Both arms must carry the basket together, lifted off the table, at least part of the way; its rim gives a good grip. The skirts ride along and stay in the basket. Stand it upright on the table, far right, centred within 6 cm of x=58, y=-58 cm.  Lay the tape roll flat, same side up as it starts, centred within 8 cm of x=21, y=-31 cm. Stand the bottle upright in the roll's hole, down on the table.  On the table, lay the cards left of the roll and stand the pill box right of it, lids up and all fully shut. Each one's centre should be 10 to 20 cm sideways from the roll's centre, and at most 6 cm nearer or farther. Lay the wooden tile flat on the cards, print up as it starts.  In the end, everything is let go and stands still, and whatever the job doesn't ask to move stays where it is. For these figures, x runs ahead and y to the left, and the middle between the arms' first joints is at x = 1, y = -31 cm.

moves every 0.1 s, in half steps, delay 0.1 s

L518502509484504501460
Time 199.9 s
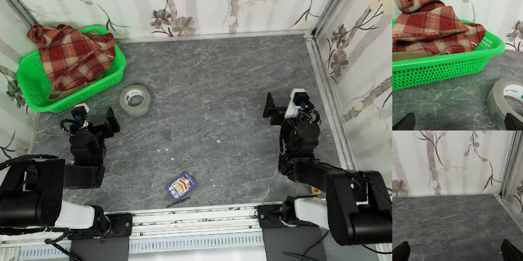C569 R572675350500510600600500500096 L412691342486529595598493517096

L535504520468510500460
L551496531458514502475
L554494535454514502495
L555518525442512503500
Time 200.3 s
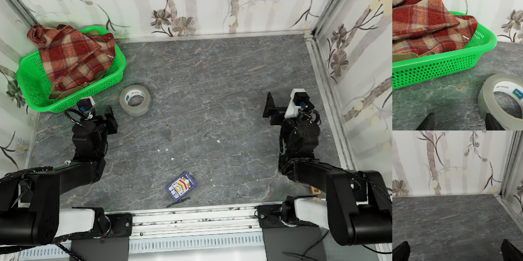C569 R572675350500510600600500500096 L418689346491539592599495512054

L551536513434512503500
L550534508434512505500
L548532508434512505500
L552536505434512505500
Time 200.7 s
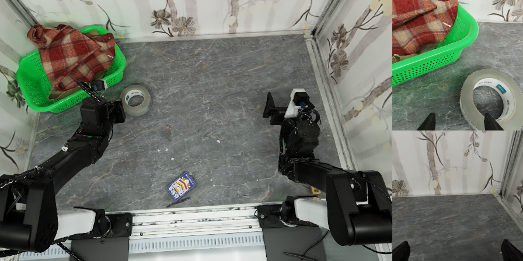C569 R572675350500510600600500500096 L428689354497563577600500504053

L554534501434514503500
L554530499434514503500
L554524499434514501500
L554520497436514501500
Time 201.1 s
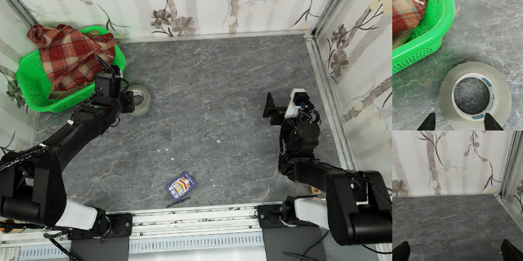C569 R572675350500510600600500500096 L436691358501580560600501497053

L555520491436514501500
L537518478450510501500
L531516474452510502500
L525514471454508504500
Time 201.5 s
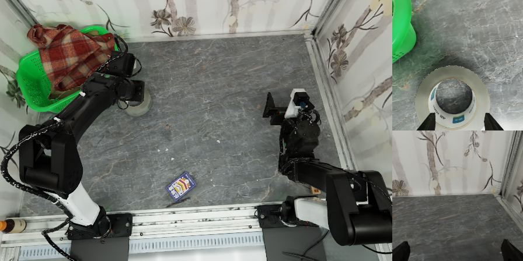C569 R572675350500510600600500500096 L444693363504592539600500490053

L529508485458508502500
L525508483466508502500
L519508475468508502500
L517506475468508502500
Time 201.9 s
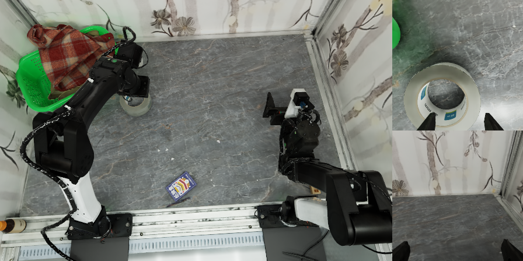C569 R572675350500510600600500500096 L448694364503597525599500487053

L519504483470508500500
L519504483470508500500
L517506477468510502500
L515504475472508503500
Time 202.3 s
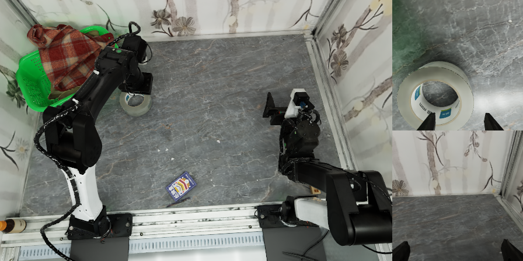C569 R572675350500510600600500500096 L450694366504599516599499485053

L509504472478506501500
L504504470482504501500
L501502474486504501500
L503502480488504501500
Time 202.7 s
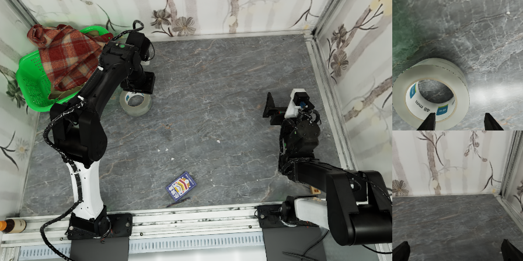C569 R572675350500510600600500500096 L451695364503600509599498483053

L503502484490504501500
L503502486490504499500
L503504486492502500500
L502502490494502500500
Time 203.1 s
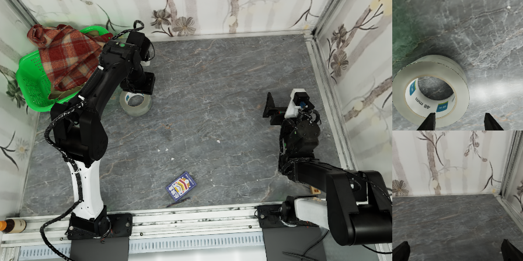C569 R572675350500510600600500500096 L452695364503600506598498482053

L502502494
hold
hold
hold
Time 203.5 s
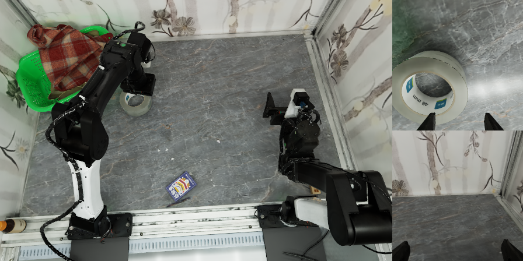C569 R572675350500510600600500500096 L452695362503600504598497482053

hold
L504524500
L508550500
L508570498
L506580498
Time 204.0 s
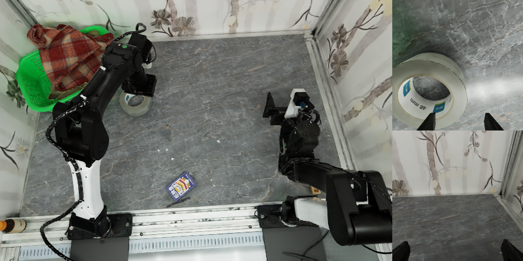C569 R572675350500510600600500500096 L453698362503600504598497481053

L504570504
L502558508
L500538506
L498524504
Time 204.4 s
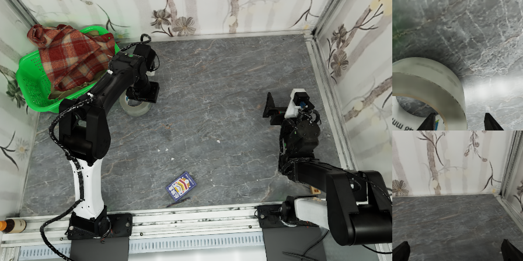C569 R572675350500510600600500500096 L453707362503600503598497480053

L498516500
L496514496
L496514494
L494514492
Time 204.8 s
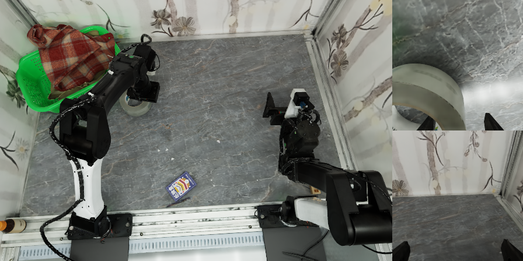C569 R572675350500510600600500500096 L454708363504600505598497480053

L496510494498496502460
L496506498500496502460
L498500502502498500466
L500500500500498500477
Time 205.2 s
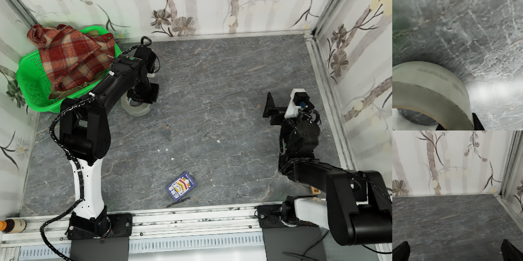C569 R572675350500510600600500500096 L453710362503600504598498481024

L500500500500498500477
L500500500500500500477
hold
hold
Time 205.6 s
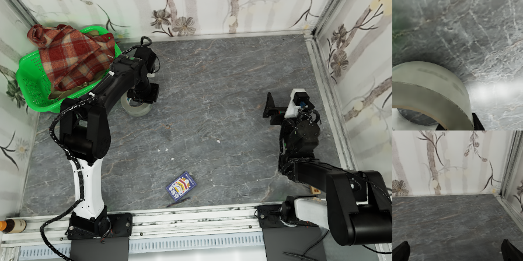C569 R572675350500510600600500500096 L453710362503600504598498482024

L500474500
L500448500
L500424498
L500400502
L502414506
L500436500
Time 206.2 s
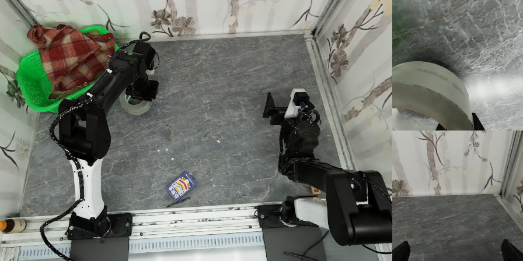C569 R572675350500510600600500500096 L453704362503600503598497482024

L498458494
L498462496
L500462502
L502462504506500498490
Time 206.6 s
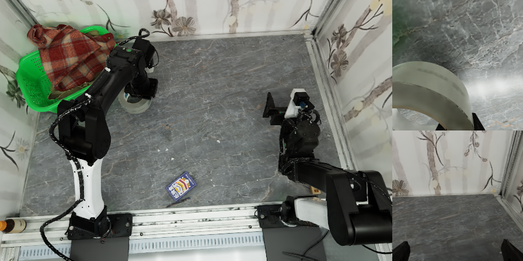C569 R572675350500510600600500500096 L453702361503600501598497482024

L502464506506500498490
L502468506506500498490
L502474504506500498490
L500480502
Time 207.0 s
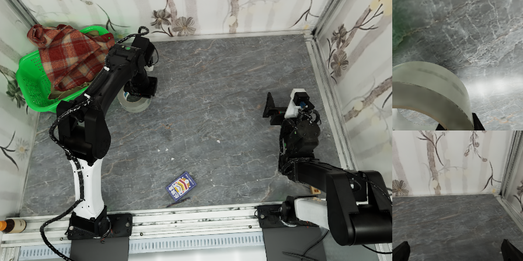C569 R572675350500510600600500500096 L453699362503600502598497482024

L500486502
L500492502
hold
L500504500
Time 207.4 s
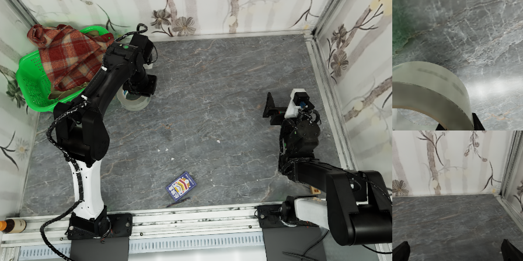C569 R572675350500510600600500500096 L453696362504600504598497482024

L500504500
L500504500
L500504500
L500504500
L500504500
hold
L500504500
hold
L500504500
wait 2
L521502483
L542502464
L559502449
L567494445
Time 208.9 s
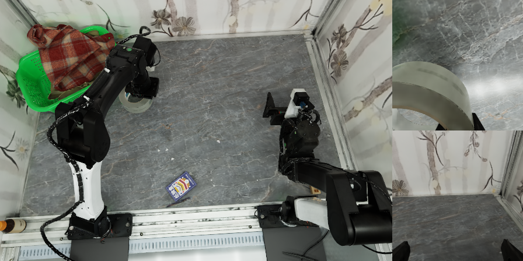C569 R572675350500510600600500500096 L457698359504600503598497481024

L565490451
L558494453504494498490
L554498453504494500490
L553502451502494500490
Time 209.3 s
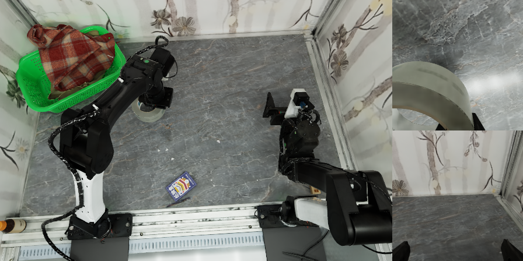C569 R572675350500510600600500500096 L469697350505600503598496479024

L554500453502494502490
L554500453502494502490
L554500453504492502490
L553500451502492502490
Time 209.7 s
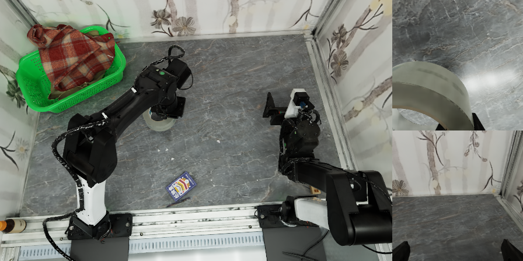C569 R572675350500510600600500500096 L481698340505600503598495479024

L551500450502492504490
L551500450502492504490
L551500450502494504490
L549502448502494504490
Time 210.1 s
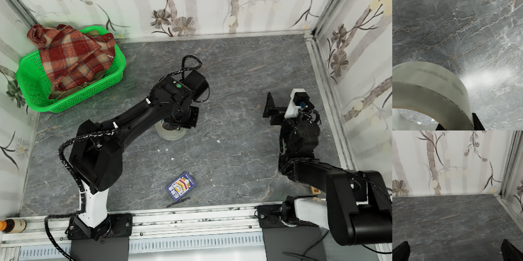C569 R572675350500510600600500500096 L490698332506600503598495479024

L549502448502494504490
L549502450502492504490
L549504450502492504490
L550504452502492504490
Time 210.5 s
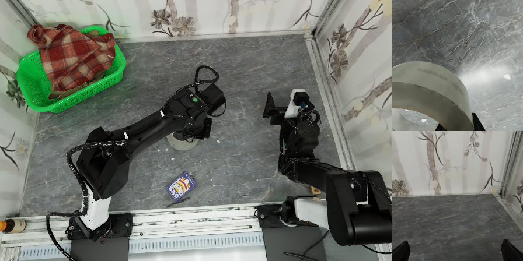C569 R572675350500510600600500500096 L500698323506600503598495479024

L552508455502492506490
L550512460502492506490
L535518476502492508490
L517542487499492510490
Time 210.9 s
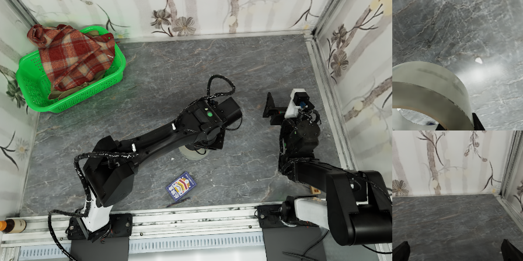C569 R572675350500510600600500500096 L510696314509600505597493479024

L504556494497494512490
L502560498499494512490
L500562500499496510490
L496556498499496512490
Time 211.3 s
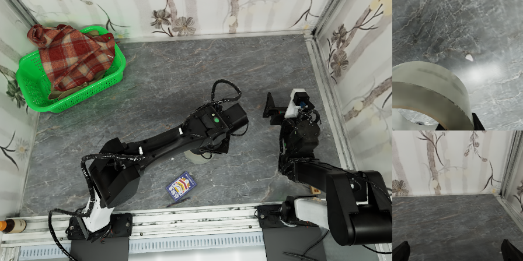C569 R572675350500510600600500500096 L513699313509599505598492481024

L492556498497498512490
L490556499497498512490
L488558499497498512490
L486560499497498514490
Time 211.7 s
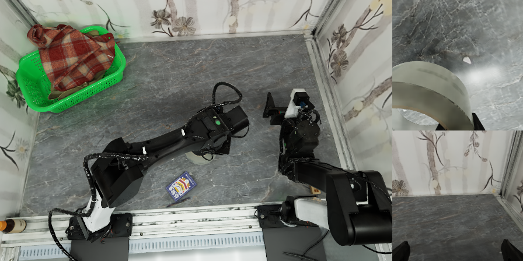C569 R572675350500510600600500500096 L514701313509599506598492481024

L486560499497500514490
L486556499497500514490
L484550499497500512490
L484544499497500512490
